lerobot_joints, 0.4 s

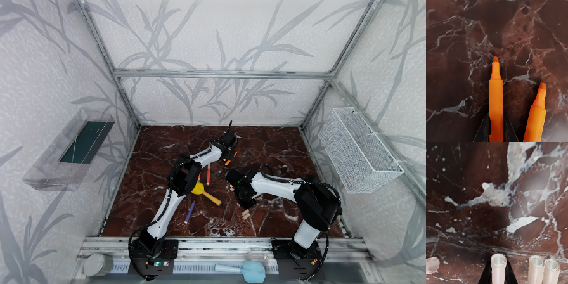R joints 48 100 59 -50 0 109, 194 -94 17, -2 -1 -100, -88 -47 2, 14. L joints -36 141 112 -27 -8 -11, 499 -32 14, 52 -21 -83, -37 -93 0, 14. Camera -112 59 884, 63 0 -78, 0 -100 1
{"right_j1.pos": 47.8, "right_j2.pos": 100.3, "right_j3.pos": 59.3, "right_j4.pos": -49.8, "right_j5.pos": -0.2, "right_j6.pos": 109.3, "right_grip.pos": 15, "left_j1.pos": -35.9, "left_j2.pos": 140.9, "left_j3.pos": 112.1, "left_j4.pos": -27.5, "left_j5.pos": -8.3, "left_j6.pos": -11.5, "left_grip.pos": 15}

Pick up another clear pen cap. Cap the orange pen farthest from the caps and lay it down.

{"right_j1.pos": 48.0, "right_j2.pos": 96.0, "right_j3.pos": 66.6, "right_j4.pos": -60.2, "right_j5.pos": 0.2, "right_j6.pos": 110.0, "right_grip.pos": 0, "left_j1.pos": -35.1, "left_j2.pos": 131.3, "left_j3.pos": 111.8, "left_j4.pos": -39.1, "left_j5.pos": -3.3, "left_j6.pos": -11.7, "left_grip.pos": 0}
